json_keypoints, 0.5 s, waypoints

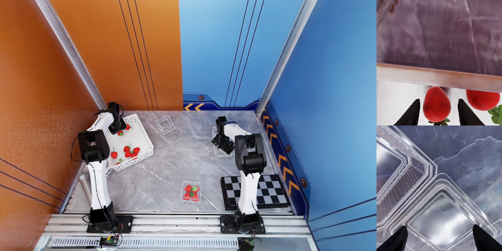R 411 -268 26, 11 -9 -99, -69 -72 -1, 84. L 543 412 43, 28 20 -94, 60 -80 1, 49. Camera -132 -66 892, 65 1 -76, 1 -100 -1
{"right": {"points": [397.7, -257.2, 144.9, 446.8, -230.0, 26.7, 374.7, -305.5, 25.4]}, "left": {"points": [509.9, 387.8, 155.6, 563.9, 384.3, 43.1, 522.1, 439.3, 42.6]}}

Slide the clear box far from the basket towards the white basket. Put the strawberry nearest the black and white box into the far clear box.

{"right": {"points": [398.9, -259.4, 137.0, 446.1, -232.2, 18.1, 374.4, -307.5, 17.9]}, "left": {"points": [510.2, 390.0, 145.9, 558.9, 391.4, 32.6, 524.8, 436.3, 32.6]}}
